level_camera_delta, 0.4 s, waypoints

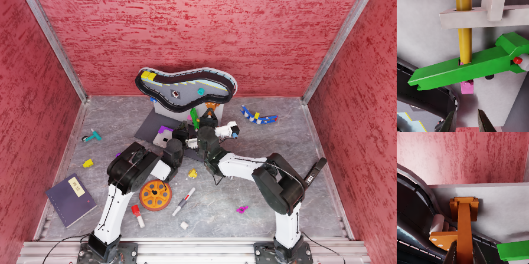R 66 732 599, 12 1 99, -1 100 -1, 14. L -36 852 624, 19 1 98, -1 100 -1, 25. Camera 962, 2 82 57, 100 -3 0

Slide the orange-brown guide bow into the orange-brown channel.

R497500498500499500511 L500500500500500500499
